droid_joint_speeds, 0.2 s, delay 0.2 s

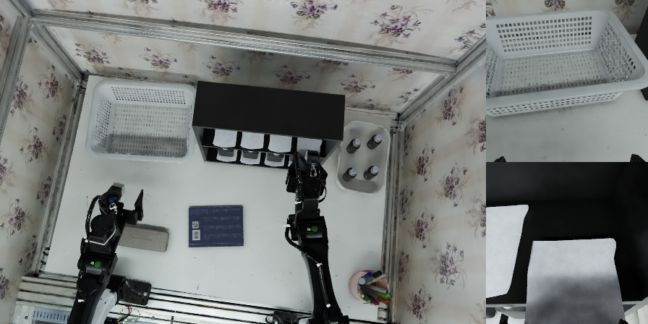R joints 15 93 74 -12 10 6, 473 -197 237, 86 6 -50, 7 -100 0, 65. L joints 0 43 30 -11 1 0, 297 301 195, 91 0 -42, 0 -100 0, 74. Camera 157 -62 1481, 22 4 -97, 20 -98 1

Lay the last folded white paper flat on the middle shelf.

[-0.01, 0.00, 0.00, 0.00, -0.01, 0.00, 0.33, 0.00, 0.00, 0.00, 0.00, 0.00, 0.00, 0.22]
